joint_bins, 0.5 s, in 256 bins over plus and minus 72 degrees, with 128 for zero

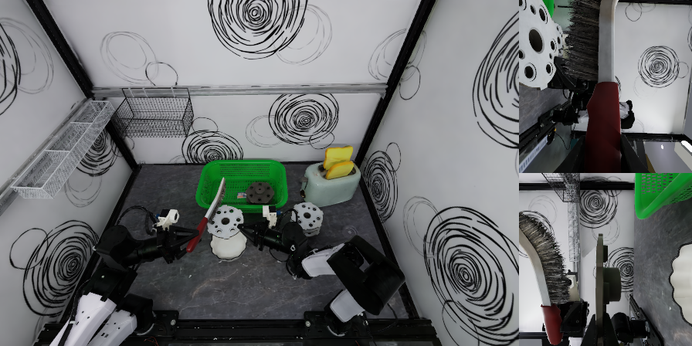R joints 38 87 20 68 -30 92, 242 0 185, 36 93 2, -1 2 -100, 6. L joints -15 28 24 2 58 -90, 159 118 281, 31 -95 -2, 4 -1 100, 31. Camera -148 -69 882, 67 1 -74, 0 -100 -1

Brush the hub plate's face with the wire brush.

128 128 128 129 128 128 0 128 128 128 128 128 128 0
